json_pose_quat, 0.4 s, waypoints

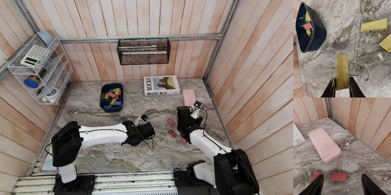R 309 -358 134, 68 -57 -46, -64 -77 1, 62. L 257 27 99, 68 23 -69, -42 -66 -63, 20. Camera -142 -72 857, 64 -1 -77, -4 -100 -2
{"right": {"position": [0.309, -0.358, 0.134], "rotation": [0.182, 0.804, -0.286, 0.489], "gripper": 0.062}, "left": {"position": [0.257, 0.027, 0.099], "rotation": [0.249, -0.859, 0.331, -0.302], "gripper": 0.020}}

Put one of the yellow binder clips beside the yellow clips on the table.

{"right": {"rotation": [0.183, 0.804, -0.286, 0.489]}, "left": {"position": [0.215, 0.004, 0.076], "rotation": [0.279, -0.824, 0.378, -0.317], "gripper": 0.005}}
